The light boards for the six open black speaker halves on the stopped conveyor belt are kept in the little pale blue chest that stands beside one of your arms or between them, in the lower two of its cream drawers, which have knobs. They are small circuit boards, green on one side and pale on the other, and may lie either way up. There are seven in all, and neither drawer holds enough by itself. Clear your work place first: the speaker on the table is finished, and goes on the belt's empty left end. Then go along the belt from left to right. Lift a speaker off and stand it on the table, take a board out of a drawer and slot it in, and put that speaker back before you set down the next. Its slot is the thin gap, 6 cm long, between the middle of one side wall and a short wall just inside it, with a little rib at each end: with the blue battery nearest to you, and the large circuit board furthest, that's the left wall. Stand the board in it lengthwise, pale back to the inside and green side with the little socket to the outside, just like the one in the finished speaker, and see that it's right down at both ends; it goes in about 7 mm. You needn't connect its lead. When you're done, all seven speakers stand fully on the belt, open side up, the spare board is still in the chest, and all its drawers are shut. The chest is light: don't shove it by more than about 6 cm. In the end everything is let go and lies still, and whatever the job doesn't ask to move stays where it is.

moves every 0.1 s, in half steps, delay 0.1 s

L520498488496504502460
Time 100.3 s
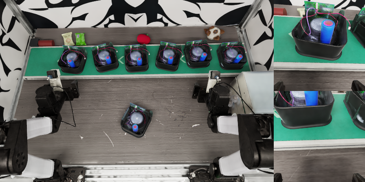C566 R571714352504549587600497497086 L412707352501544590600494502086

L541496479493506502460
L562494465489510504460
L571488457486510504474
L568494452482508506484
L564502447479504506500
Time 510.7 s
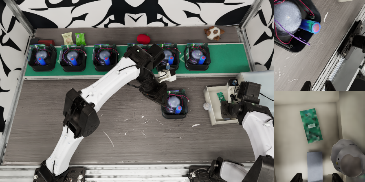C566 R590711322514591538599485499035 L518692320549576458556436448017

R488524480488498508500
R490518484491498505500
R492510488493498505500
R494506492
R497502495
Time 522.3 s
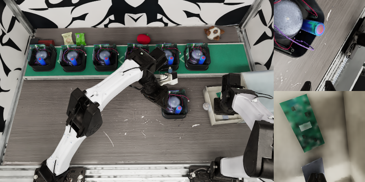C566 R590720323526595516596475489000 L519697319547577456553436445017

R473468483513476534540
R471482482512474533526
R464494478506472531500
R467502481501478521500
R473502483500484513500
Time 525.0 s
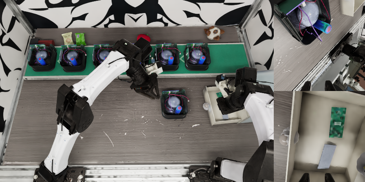C566 R583706322503598518594491532017 L511690326556571458570432479017

R498486512482448480500 L458482517460454511500
R498486512480448481500 L458480520460454511500
R500486513481448479500 L461480525463454511500
R501486511481448479500 L461484522460456511500
R502484510482446480500 L461486520460456511500
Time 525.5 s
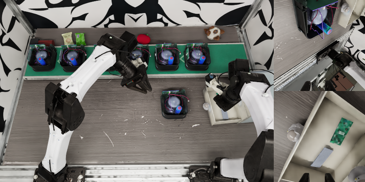C566 R581703325508599511578487561017 L503684331564566461575435514017

R504482511482446480500 L461486520460456511500
R505484512482446480500 L458486520460454511500
R505488512482446480500 L459484521460454511500
R508494509481446479500 L460484524460454511500
R511496506479446478500 L461484525461454510500
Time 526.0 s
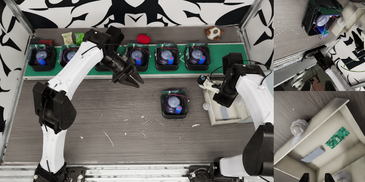C566 R580701328514599507553487584017 L495679336570563467570446546017

R513498513479446478500 L461486525460454508500
R516498521479446478500 L460486524460454508500
R519500531481446479500 L460486527460454508500
R519500536481446479500 L460488527458454510500
R518500538481446479500 L461490525458454510500
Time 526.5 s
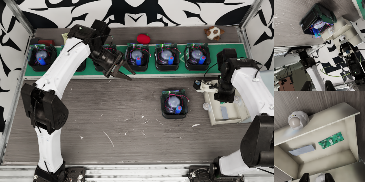C566 R581701332522597503523491597017 L487674341576561475555461573017

R517500542481444479500 L461488525460454511500
R515500535482452480500 L458484525461454510500
R514498527486462483500 L461484525464456509500
R512498517490472487500 L469490522471466507500
R510498510493482489500 L475492518476470507500
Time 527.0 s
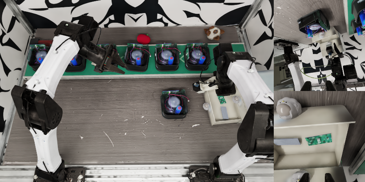C566 R583701338529596503495498600017 L480671346578560483534481592017

R506498508494490492500 L477494515479474506500
R505500509495494493500 L477496515479476506500
R504500508495496493500 L476498517482478506500
R503500505495496493500 L480500515485482506500
R504500501497498495500 L480504512484482507500
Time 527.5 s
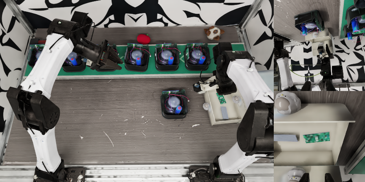C566 R583701339531595503490500600017 L477668348579560488522491597017

R504500498 L478504511484482507500
L477506512482482509500
L480508509488486508500
L485510506491490508500
L487516503492494506500
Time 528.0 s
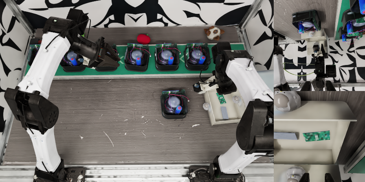C566 R584701340533594502489501599017 L475666350579560491514496599017

L487516503492496506500
L490516502493496505500
L490514502493496505500
L492516504493496505500
L493514502495498503500
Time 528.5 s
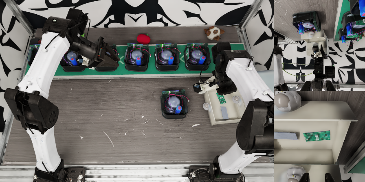C566 R584701339533594502489501599017 L475666350578561491513498599017

L496512502
L499510502
L500510500
L502510501
L502508501
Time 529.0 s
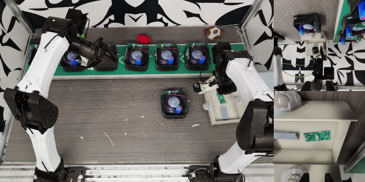C566 R584701339533594502489501599017 L474666350578562491512499599017

L500508503
L500508503
L500508503
L502504501
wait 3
R500512500
R501524498
R504546498
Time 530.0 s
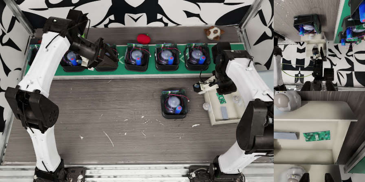C566 R584701340533594502489501599017 L474667350578562490512501599017

R505564494
R505552497
R507548501
R511540506
R512544502
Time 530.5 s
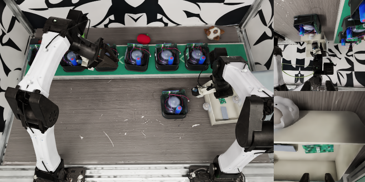C566 R584710339533594502489502599017 L474667350578562490512501599017

R510534500
R509528502
R509524502
R511526499
R512530495
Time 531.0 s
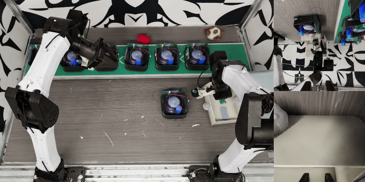C566 R585715340533594503489501599017 L474667350578562490512501599017

R509526495
R509524495
R508524496
R509520495
R507516495
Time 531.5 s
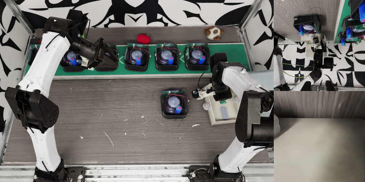C566 R586718340533594503489501599017 L474667350578562490512501599017

R505510494
R504510493
R504510493
R504510493
R504508493
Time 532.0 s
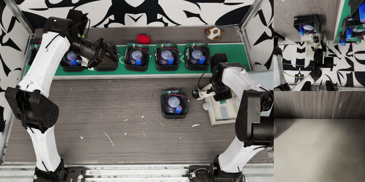C566 R587719340533594503489501599017 L474667350578562490512501599017

R502506494
hold
hold
hold
hold
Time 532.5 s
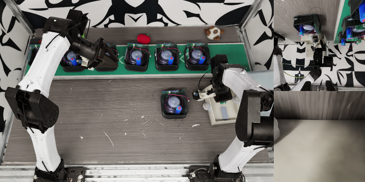C566 R587720339533594502489501599017 L474667350578562491512500599017

R500502500
R503504500
R503508500
R504512501
R504514501
R504512501
R503508503
